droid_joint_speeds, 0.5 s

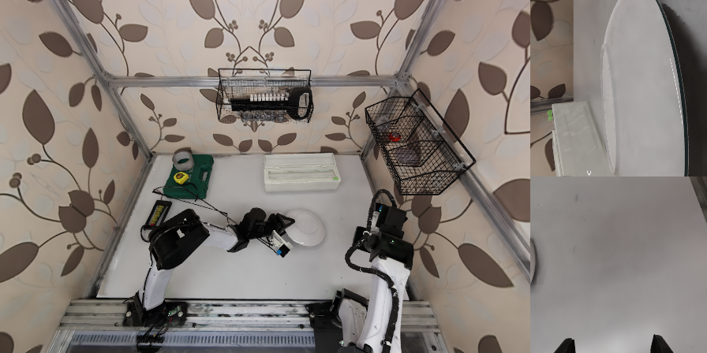R joints -25 48 49 -61 -2 -4, 194 -386 170, 47 -17 -87, -34 -94 0, 41. L joints -53 123 60 39 14 94, 300 -150 59, 33 -86 -39, -18 35 -92, 50. Camera -111 -70 881, 62 1 -78, 1 -100 -1

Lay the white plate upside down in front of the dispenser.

[0.00, 0.00, 0.00, 0.00, 0.00, 0.00, 0.55, -0.01, 0.12, 0.51, -0.99, -0.09, 0.08, 0.38]
